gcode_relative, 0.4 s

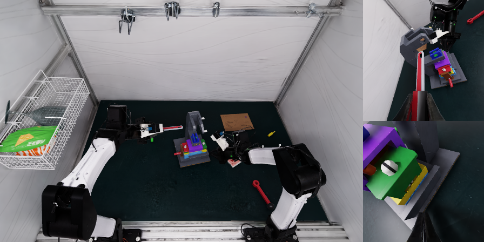R 366 -110 34, 35 69 -63, 72 -63 -29, 0. L 355 137 249, 39 -82 -41, -81 -10 -58, 22. Camera -121 56 877, 64 -1 -77, -1 -100 1

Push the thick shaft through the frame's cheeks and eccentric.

T1 G91 G1 X2.7 Y0.2 Z0.1 A1.2 B-6.0 C14.0 S0.0
T2 G91 G1 X0.0 Y0.0 Z0.0 A0.0 B0.0 C0.0 S8.6
